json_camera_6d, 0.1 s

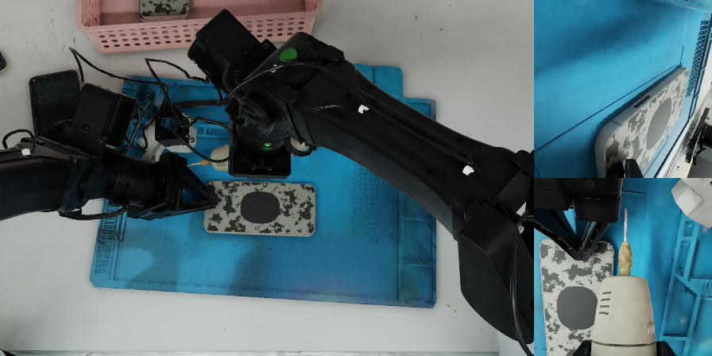R -23 -30 816, -19 25 95, -1 -97 25, 35. L -78 29 875, 79 23 56, 61 -23 -76, 0. Camera 859, 0 -32 -95
{"right": {"position": [-0.023, -0.030, 0.816], "rotation": [-0.982, -0.038, -0.187, -0.010, -0.969, 0.248], "gripper": 0.035}, "left": {"position": [-0.078, 0.029, 0.875], "rotation": [0.047, -0.945, 0.324, 0.607, -0.231, -0.760], "gripper": 0.000}}

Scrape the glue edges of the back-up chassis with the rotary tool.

{"right": {"position": [-0.021, -0.030, 0.817], "rotation": [-0.984, -0.037, -0.175, -0.008, -0.968, 0.251], "gripper": 0.000}, "left": {"position": [-0.081, 0.032, 0.879], "rotation": [0.044, -0.944, 0.328, 0.628, -0.229, -0.743], "gripper": 0.000}}
